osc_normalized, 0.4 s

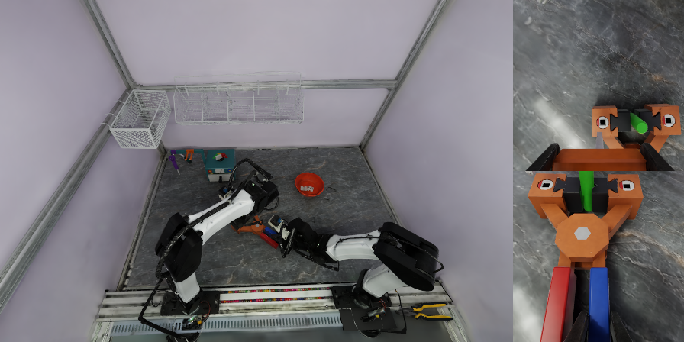R 229 -13 31, 48 60 -64, 78 -62 0, 16. L 268 142 132, 28 38 -88, 75 -66 -4, 66. Camera -106 77 873, 63 -2 -78, -3 -100 0

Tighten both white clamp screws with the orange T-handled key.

[0.000, 0.000, 0.000, 0.000, 0.000, 0.000, 1.00, 0.001, 0.000, -0.033, 0.002, 0.006, 0.003, -0.04]
